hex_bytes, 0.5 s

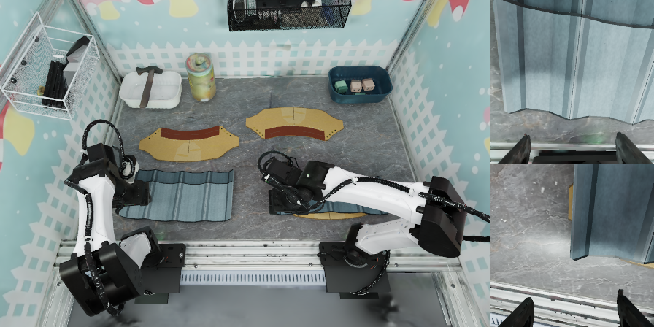R 94 805 290, -17 98 10, 98 17 5, 66. L -345 800 314, 3 99 13, 100 -4 6, 66. Camera 902, -2 88 48, 100 2 0

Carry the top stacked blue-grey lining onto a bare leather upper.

6F93129707F78418224F47925468098387E78164CF
